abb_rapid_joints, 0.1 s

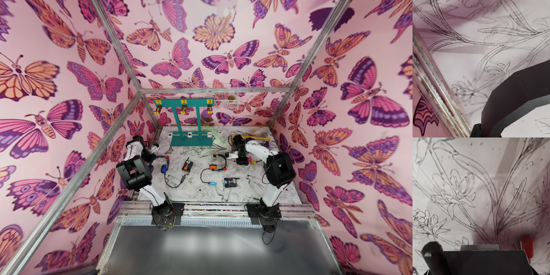R joints 21 106 76 -59 6 -63, 326 -200 58, 6 -8 -99, 99 -11 7, 64. L joints 30 103 80 -62 0 52, 301 477 89, 7 3 -100, -37 -93 -5, 7. Camera -107 35 872, 63 3 -78, 2 -100 -2
T_ROB_R: MoveAbsJ [20.7,106.3,76.3,-58.8,6.3,-63.2], vmax, fine, tool0;
T_ROB_R: g_MoveTo 64.0;
T_ROB_L: MoveAbsJ [29.8,103.4,79.9,-62.5,0.3,52.2], vmax, fine, tool0;
T_ROB_L: g_MoveTo 7.2;

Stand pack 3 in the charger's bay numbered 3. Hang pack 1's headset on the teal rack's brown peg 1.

T_ROB_R: MoveAbsJ [17.5,100.6,75.5,-51.3,6.0,-54.3], vmax, fine, tool0;
T_ROB_R: g_MoveTo 49.4;
T_ROB_L: MoveAbsJ [29.5,95.8,80.2,-59.8,3.9,48.7], vmax, fine, tool0;
T_ROB_L: g_MoveTo 0.0;
